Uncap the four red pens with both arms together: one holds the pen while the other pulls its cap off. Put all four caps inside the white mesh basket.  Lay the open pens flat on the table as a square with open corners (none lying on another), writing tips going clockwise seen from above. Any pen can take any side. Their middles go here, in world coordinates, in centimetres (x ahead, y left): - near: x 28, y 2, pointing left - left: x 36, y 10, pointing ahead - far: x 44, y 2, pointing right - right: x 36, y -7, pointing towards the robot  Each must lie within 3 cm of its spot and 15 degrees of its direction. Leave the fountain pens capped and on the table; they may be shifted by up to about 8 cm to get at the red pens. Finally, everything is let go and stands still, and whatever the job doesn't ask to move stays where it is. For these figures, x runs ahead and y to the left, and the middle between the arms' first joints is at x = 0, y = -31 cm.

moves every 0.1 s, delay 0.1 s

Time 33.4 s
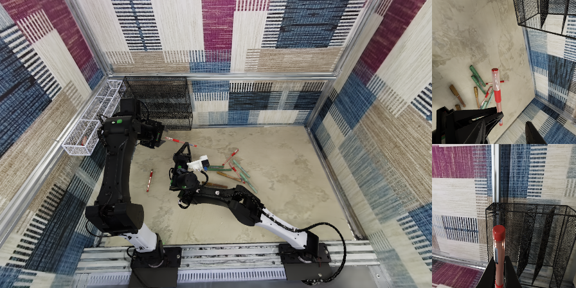C551 R468659380515477596498597524008 L447644379534577554529437572039

R499491497
R499495499
R499495499
R499495499
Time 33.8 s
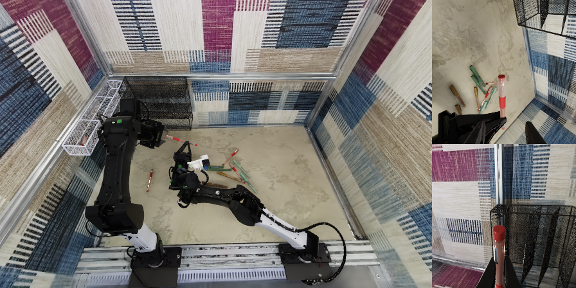C551 R468658380516476596497597525008 L447644379534577554529437572039

R499496499
R499496500
R499496500
R499497500
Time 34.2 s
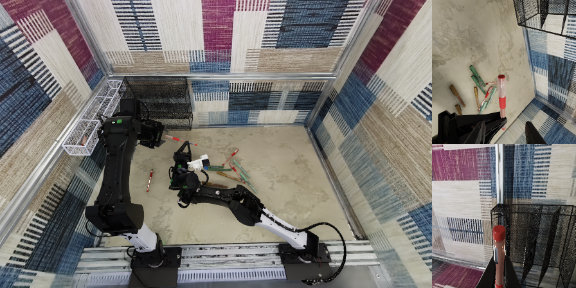C551 R468658380515475596497597525008 L447644379534577554529437572039

R500497500
R500498500
R500498500
R500498500
R500498500
R500498500
R501498499
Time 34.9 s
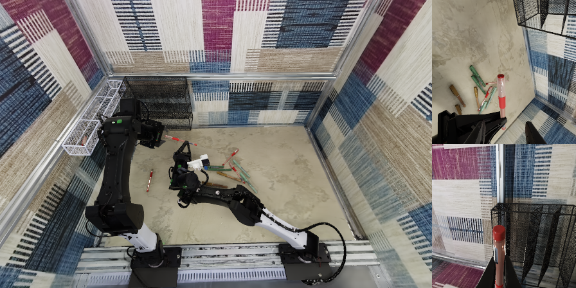C551 R468658380515475596498597525008 L447644379534577554529437572039

R501497500
R501497499
R501498499 L502508513503500499495
R501498500 L503516527505501497495
R501498500 L502534530501500496500
R501498499 L502547528496500496500
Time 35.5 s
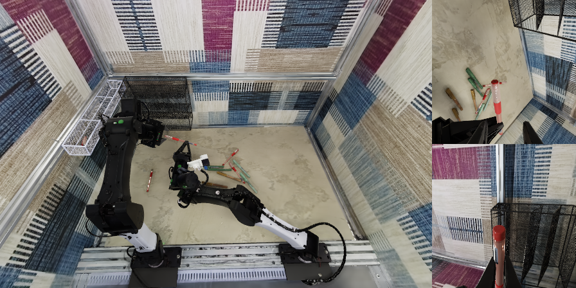C551 R468658380515475596498597525008 L447647384536575556529434570034

R501498500 L502545519494499497500
R501498500 L503535512495500498500
R501498500 L504518506
R501498500 L504508503
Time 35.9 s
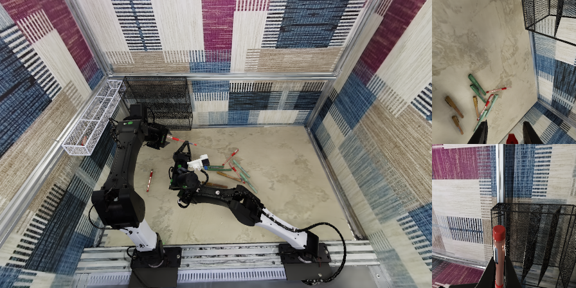C551 R468658380515475596498597525008 L447659389537578551528438573034

R501498500 L504506501499500499465
R501498500 L503507499498500499465
R501498500 L503507499498500499486
R501498500 L503508498497500499492
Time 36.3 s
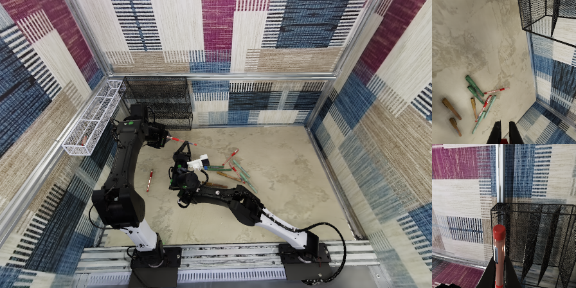C551 R468658380515475596498597525007 L447658389537577552528437572009

R501498500 L503508498497499499492
R501498499 L503508497497500499492
R501497499 L502507497
R500496499 L501506496
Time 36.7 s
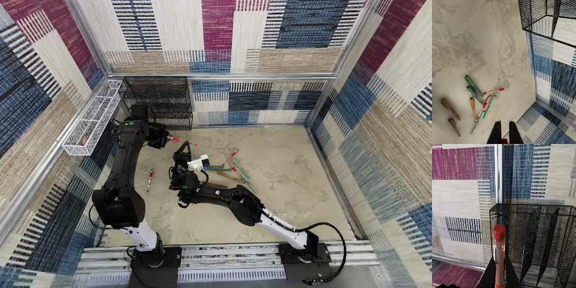C551 R468658380515476596499597524007 L448659390537576553527437573009

R512496502500503507493 L482498502501494505492
R524497506498507512493 L464491507505488510492
R536498509496511518493 L444488513508482516492
R546499509494514523493 L428484518511477521492
R552501510493516526493 L416482520512473524492
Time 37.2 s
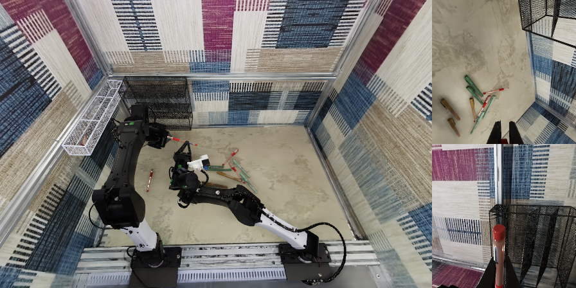C551 R469659380517478596497597523007 L447659391536576554527436572009

R556500511493518528493 L407479521513471526492
R540502510494513520493 L436480513510480519492
R520512505494508509493 L465480509509489513492
R506518501494504502493 L481481508508494508492
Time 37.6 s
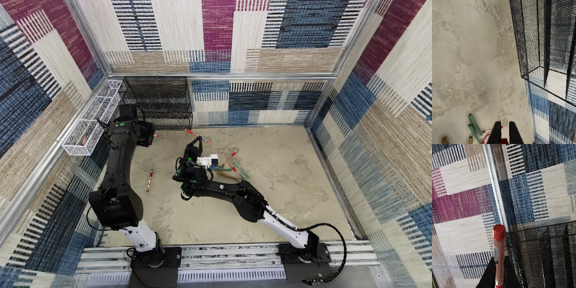C551 R484654384535486592474594524007 L426659394508578563522437575009

R500519500494503499493 L485481506507496506492
R498519500494502497493 L487482505507496505492
R497519501494502496493 L488482505507497505492
R497518501495501496493 L490483505506498504492
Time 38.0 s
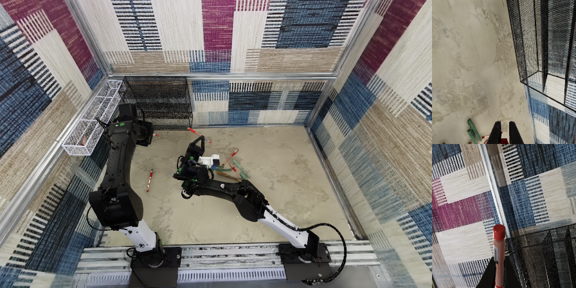C551 R485654383537488592471593523007 L424658395505577564522437574009

R496516501496501496493 L494484503505499503492
R496514501497500496493 L496486502504499502492
R496511501498500496493 L497488501504499502492
R496510501499500497493 L498492499
